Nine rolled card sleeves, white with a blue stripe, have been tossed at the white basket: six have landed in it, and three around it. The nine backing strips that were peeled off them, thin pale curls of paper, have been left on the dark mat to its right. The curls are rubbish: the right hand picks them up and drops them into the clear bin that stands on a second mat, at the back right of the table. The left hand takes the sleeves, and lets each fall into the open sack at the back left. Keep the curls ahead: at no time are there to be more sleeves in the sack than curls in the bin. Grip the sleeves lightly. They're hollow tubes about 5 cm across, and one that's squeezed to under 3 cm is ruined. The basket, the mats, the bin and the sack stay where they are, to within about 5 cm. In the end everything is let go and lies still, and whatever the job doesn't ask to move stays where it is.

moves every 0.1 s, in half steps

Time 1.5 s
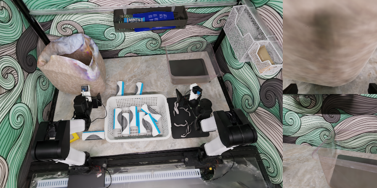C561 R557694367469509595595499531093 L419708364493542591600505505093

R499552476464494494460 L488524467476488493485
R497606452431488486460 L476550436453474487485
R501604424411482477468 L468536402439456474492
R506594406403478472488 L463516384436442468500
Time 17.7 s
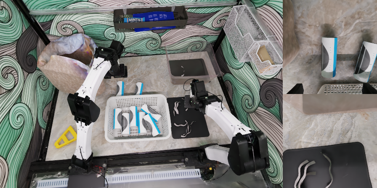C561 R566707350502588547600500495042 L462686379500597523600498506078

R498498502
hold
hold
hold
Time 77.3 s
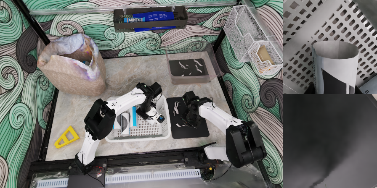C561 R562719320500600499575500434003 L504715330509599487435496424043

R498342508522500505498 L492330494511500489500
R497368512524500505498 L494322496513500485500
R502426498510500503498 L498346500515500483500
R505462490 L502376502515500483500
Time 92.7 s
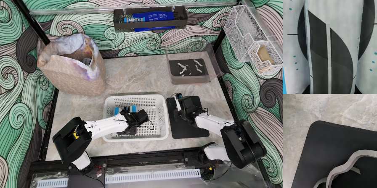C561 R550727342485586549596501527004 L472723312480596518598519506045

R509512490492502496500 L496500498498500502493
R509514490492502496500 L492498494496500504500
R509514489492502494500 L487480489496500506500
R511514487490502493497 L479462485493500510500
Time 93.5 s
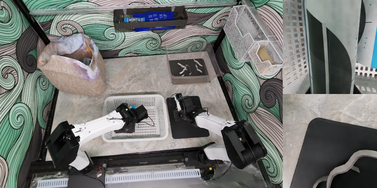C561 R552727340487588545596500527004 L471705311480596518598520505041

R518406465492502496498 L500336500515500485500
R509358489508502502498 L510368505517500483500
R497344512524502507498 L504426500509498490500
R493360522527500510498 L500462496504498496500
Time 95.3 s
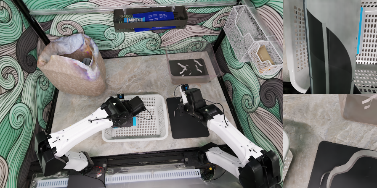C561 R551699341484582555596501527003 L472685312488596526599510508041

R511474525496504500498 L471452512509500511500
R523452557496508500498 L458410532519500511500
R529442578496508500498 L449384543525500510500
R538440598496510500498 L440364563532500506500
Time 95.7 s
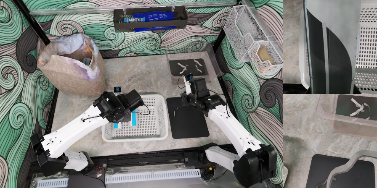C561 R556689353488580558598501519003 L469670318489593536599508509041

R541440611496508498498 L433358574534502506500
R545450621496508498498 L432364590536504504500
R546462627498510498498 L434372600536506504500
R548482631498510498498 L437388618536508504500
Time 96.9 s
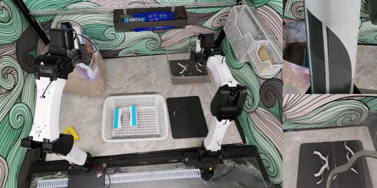C561 R577683412501578563600499499010 L429625375489556582599498514041

R507522518498502502540 L421480680552516507500
R504520508498502502535 L426502662544514507500
R502518506498502502511 L433516642536512506500
R502520506498502502505 L449518607526510506500
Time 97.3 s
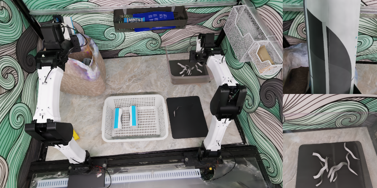C561 R577683413501577563600499499051 L414630396489545589599499513041

R502520506 L461518580518508505500
R502520506 L479508551514506505500
R502520506 L490500535512506503500
R502518504 L496498528512506503500
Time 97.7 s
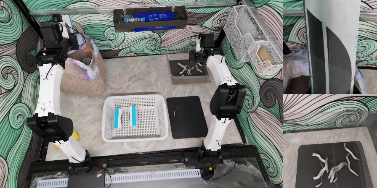C561 R577685413501578563600500498052 L411632401489542590599499513041

R502512502 L496500526510506503500
L497502524508506502500
L497502522508506500500
L495504520506504500500
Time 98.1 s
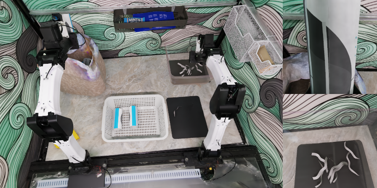C561 R578686413501578562600500497052 L411631402490539591599500511041

L495506516
L497504510
L500498504
L500496500
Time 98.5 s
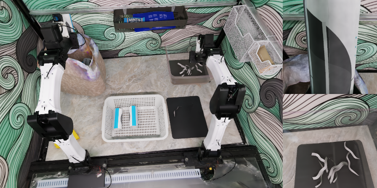C561 R578686413501578562600500497052 L411632404491538592600500510041

hold
hold
hold
hold
R494500464488504499491 L498502496498498500538
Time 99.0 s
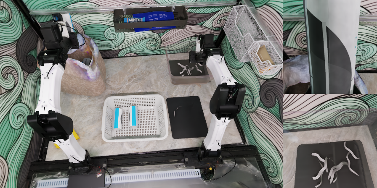C561 R578686413501578562600500497052 L411632404491538592600500510041

R488502429476510499491 L496506494494498500538
R475494382464516502495 L512510473488496501520
R461476347460522502500 L527514452480494501500
R447462322460526506500 L557512419474494500500
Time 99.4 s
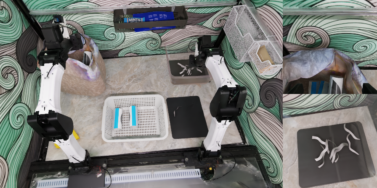C561 R574686400504587550600501490043 L412635402489543589599501511078

R441458312459530508500 L583504389470494500500
R443480312457534509500 L606500364472496500500
R445498316457536509500 L609506354472494500500
R444530326457536511500 L603534358470492500500
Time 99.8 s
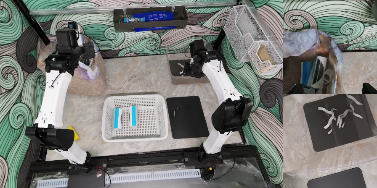C561 R564680379504593537598504479043 L428635388491553585600503508078

R444546336461536514500 L596556368468492498500
R450578359463538516500 L590582377466492498500
R453600379465538518500 L585590381468490496500
R467612410467536514500 L581596387470490496500
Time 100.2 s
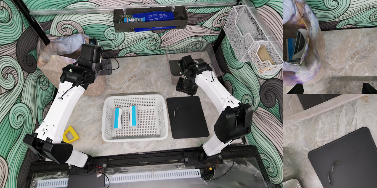C561 R554694355502599515592504461043 L450648368495567574600503504078

R476610438471532512500 L579596391472490494500
R488584459478524507500 L572600396472490492500
R498570468478518503500 L572604400472490492500
R502546474482510499500 L570610406472490492500
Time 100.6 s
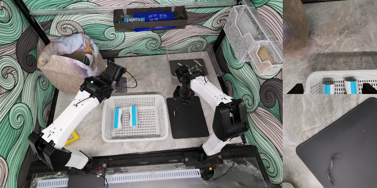C561 R552707349499600504587503450043 L466667353498579562600501502078

R503524476488506497500 L570612410472490492500
R503512478490502497500 L565618414472490492500
R505510476490502497500 L569626420472490492500
R506510474490502497500 L562624430472492494500
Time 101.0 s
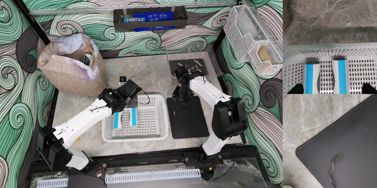C561 R552708350499600504586503448043 L477686339500587549600499502078

R506510474490500497500 L554614437474492496500
R505508476490500497500 L533584452480492499500
R505502482494500498500 L518560459486492501500
R503500488 L506532472490492501500
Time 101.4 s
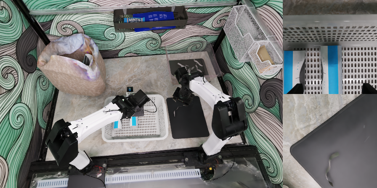C561 R553709348500600501585501448043 L484700333500591540600498504078

R502500492 L497518480494494504500
R500498496 L493510484496496504500
L491508483496498506500
L489508483496498508500
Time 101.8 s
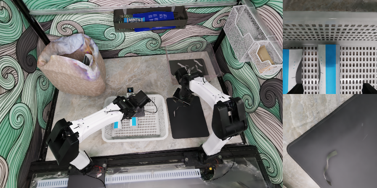C561 R553710347500600500585500448043 L484700333501592540600497506078

R498496502 L489508483496498508500
R500496502 L489508483496498508500
R500496502 L489506487496500508500
R500496502 L488506493498500506500
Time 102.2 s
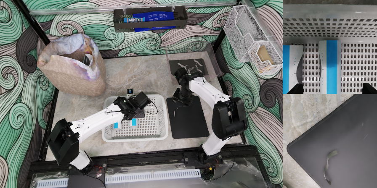C561 R553710347500600500585500448043 L484701331499592539600498506078

R500496502 L492502498
R500496502 L496502500
R500496502
hold
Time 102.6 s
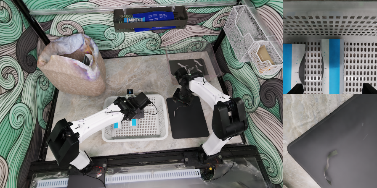C561 R553709347500600500585500448043 L483701331498593538600500506078

hold
hold
hold
R497518512506500502500 L515514515508500494500
R493536524510500503500 L526530532517500489500
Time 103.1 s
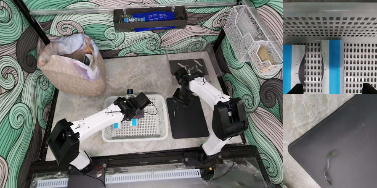C561 R553710347500600501585501448043 L483703331498592539600500506078

R493566522510500503500 L526562532517500491500
R493586520508500502500 L524582530517500491500
R497588512502500500500 L517578519512502495500
R500582508498500500500 L513564513508502494500
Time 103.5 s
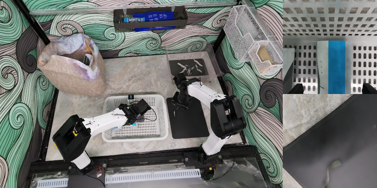C561 R552721347499600502585502448043 L483717332496591541600501507078

R500562506 L513538513506502494500
R500550502498500500500 L513526513504500494500
R502538502 L509516511
R502534500496500498500 L506512506502500498500
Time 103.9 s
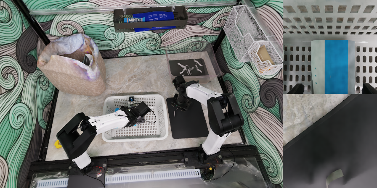C561 R552726347499600503585502448043 L483723332497591542600501507078

R502528498 L504506506
R502524496 L504502506
R502522496494500498494 L504500506502502498493
R502522496494500498494 L504500504502502498493
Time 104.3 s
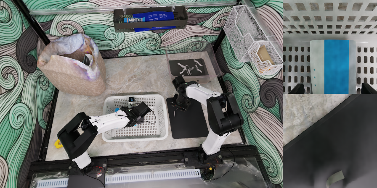C561 R552726347499600503585502448039 L483723332497591542600501507073

R502522496494500498473 L502500504502502498477
R502522496494500498475 L502500504502500498481
R502518498496500498474 L502498504500500500479
R502510498498500500486 L502498504500500500488
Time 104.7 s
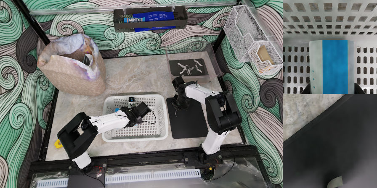C561 R553728347500600500585500448002 L484723333497590543600500506046

R500510498 L498498500498500502493
R500510498 L496500494
R502508496 L493488490494502504500
R502506494 L487478487494502506500
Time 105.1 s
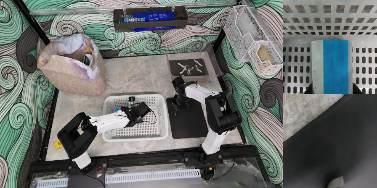C561 R553728347500600501585500448002 L484723333497590543600501506043

R503500488494500500499 L485446485494500506500
R505494482492500498499 L485416485
R507464476492500498499 L492376492502500496500
R510436471490500497499 L496354496506500492500
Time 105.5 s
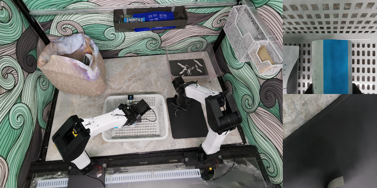C561 R553728346501600500585499448002 L482716331494591541600504506043

R508382474500500500499 L498348498511500491500
R502330494514500505499 L498350498511500491500
R495326514527500510499 L500372500513500489500
R493350518529500512499 L504390502513500487500
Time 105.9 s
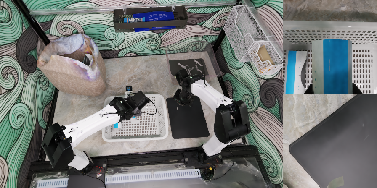C561 R553707347498600507585505448002 L484692333502588548600495506043

R498414504516500507499 L500430498509500490500
R502456494506500502499 L500456496506500494500
R502474494 L498470496
R500474498 L500472496
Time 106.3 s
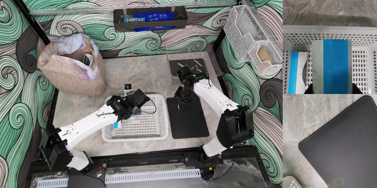C561 R553702347497600509585507448002 L484688333503587549600494506043

R500474500 L500472498
R500474502506500502499 L502472500504500496500
R500474504506500502499 L502472500504500496500
R498478504506500502499 L502478502
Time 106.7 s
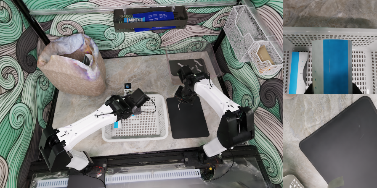C561 R553701346497599510585507448002 L484686333503587550600493506043

R500486502 L500490500
R500496500
hold
hold
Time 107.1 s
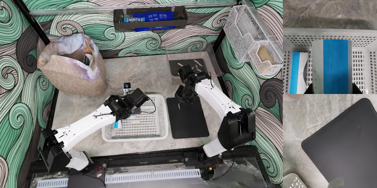C561 R553699347497599511585509449002 L484685333504586551600492506043

hold
R507484512498498500499 L483484511506498502500
R515468521496498498499 L466466524512496507500
R522450559502494494499 L441436543520492507500
R531448588507488490499 L422410559526490508500
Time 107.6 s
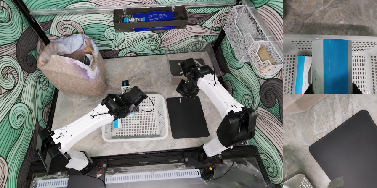C561 R554692351496599514585511449002 L481681335502584554600493506043

R537454622513480487499 L405390572530490508500
R543460645521474483499 L401384576531492510500
R547474659527470482499 L401388576531496512500
R546484667533466480499 L403392576529498512500
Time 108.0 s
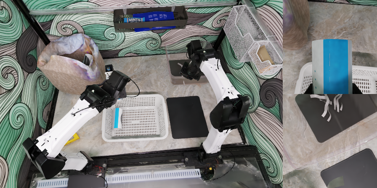C561 R560681377498596529590514459002 L464661348496573568599493513043

R544494675539462478499 L405394580529498512500
R539498685545460477499 L409390587529500510500
R539504689548456475499 L411392589530504508500
R539506691552454473499 L412398591528506508500
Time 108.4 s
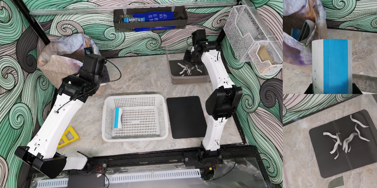C561 R566680404500588548597513478002 L446642360488561578598495519043

R536514668548456473499 L416414599523508509500
R531520648542458474499 L418424603521508509500
R521520611531464480499 L413430607520510507500
R513518587525470483499 L407432609520510507500
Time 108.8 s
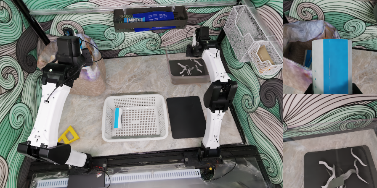C561 R572683421500579561600505494002 L431630372483553583598497521043

R505518552515480489540 L401436614522510507500
R500516534508488492540 L399446618524510507500
R496514526506492496536 L394468622524510507500
R497516522506494498512 L388486626524508507500
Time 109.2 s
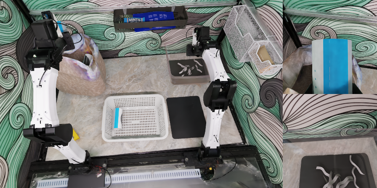C561 R574683425499577564600500501048 L408621390479543588597498525043

R497518520504496500506 L399512612520508507500
R497520520 L412530599516508507500
R497522518 L442540571510508505500
R497522518 L459540552506508504500
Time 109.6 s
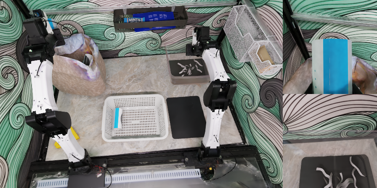C561 R573683426499576565600500502051 L393627402476541588596499526043

R497520516 L478526535506508502500
R499516510 L488520529504506502500
R500506506 L492516526504506500500
L494516526504506500500
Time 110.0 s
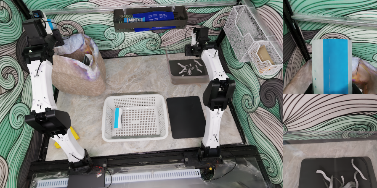C561 R573685428498576565600500503051 L392628402476540589597500526043

L494516526504506500500
L495516524504506500500
L493518522
L493514514
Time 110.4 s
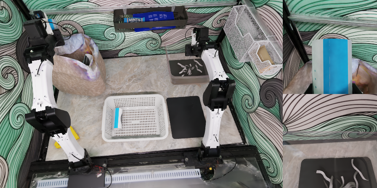C561 R573685428498576565600500503051 L392630405478539590597500524043

L498504508
hold
L502494498
hold
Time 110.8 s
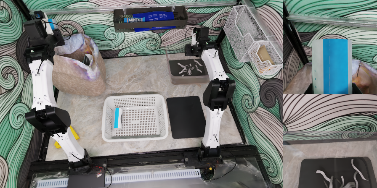C561 R573685428498576565600500503051 L391630406479538590597499523043

hold
L500498496
L500498496
L500498496
L500498496
L500496496
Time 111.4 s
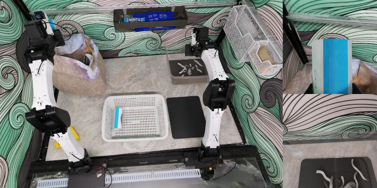C561 R573685428498576565600500503051 L391631406479538590597499523043

L500494496
L500494496
L500494496
L500494496
L500494496
L500494496
L502494496
R503494478500500500540 L500498494498498500527
R505488456498500500540 L500502492496498500527
R507480410492502500522 L520510471486498499515
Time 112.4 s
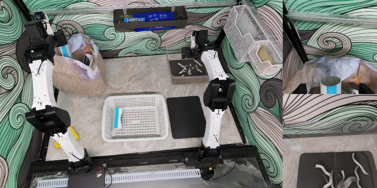C561 R573691423498580560600500503091 L391632406479540589597499523069

R511444380496502500500 L539516452476498499500
R513414355500502498500 L573514420466500498500
R513410343498502500500 L604510398460502498500
R514426337494502500500 L627508381460504498500
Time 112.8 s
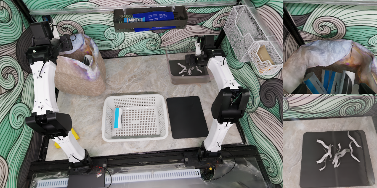C561 R575682401499582557600500502092 L403634395481553582598503521069

R514450331488502499500 L630508372460502498500
R513468345486502499500 L626522371460500498500
R512472360488502499500 L620538373458498497500
R508474398494502500500 L613560381458498495500
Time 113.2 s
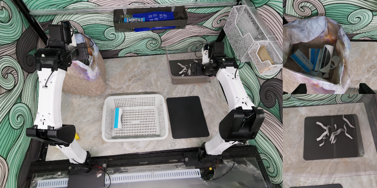C561 R577675379500585553600500500092 L427632377487565575599504513069

R507480424 L607576382456498493500
R503490452 L599598386456498493500
R502500468 L595604391458498491500
R501504476 L586620395460498492500
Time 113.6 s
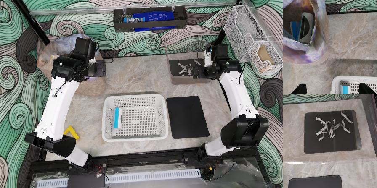C561 R578673374500585552600500499092 L446646359494580560600503507069

R501502480 L582622403463498490500
R501498482 L572634408463498490500
R499498482 L571636418465500488500
R499496484 L563646424465500488500
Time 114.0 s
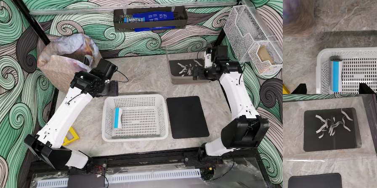C561 R578673373500586551600500499092 L457668343497591541600502503069

R499494490 L558648427467502486500
R500496496 L542638436469500490500
L531624444472500492500
L518592459478498497500
